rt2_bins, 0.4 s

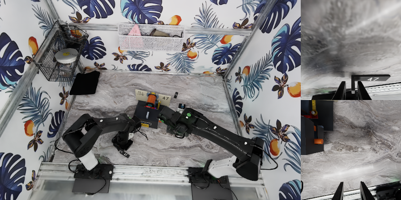R 187 -120 199, 36 -6 -93, -20 -98 -1, 25. L 120 176 23, -31 18 -93, -48 -88 -1, 18. Camera -144 17 936, 56 0 -83, 3 -100 2

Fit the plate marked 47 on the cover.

0 128 128 128 128 128 128 185 128 128 128 129 129 129 230
